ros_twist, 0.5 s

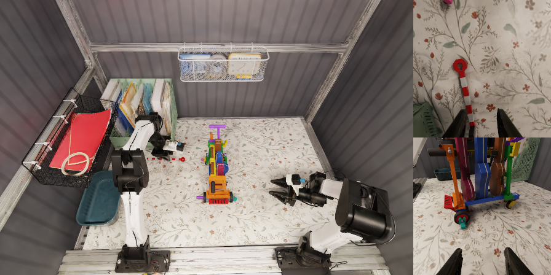R 245 -224 108, 34 93 -15, 94 -35 0, 46. L 432 239 83, -5 -31 -95, -97 23 -2, 32. Camera -107 67 894, 63 -1 -78, -2 -100 0

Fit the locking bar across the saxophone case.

right_twist: {linear: {x: 0.000, y: 0.000, z: 0.000}, angular: {x: 0.00, y: 0.00, z: 0.00}}
right_gripper: {position: 0.046}
left_twist: {linear: {x: 0.029, y: 0.016, z: -0.029}, angular: {x: -0.17, y: 0.06, z: 0.18}}
left_gripper: {position: 0.032}
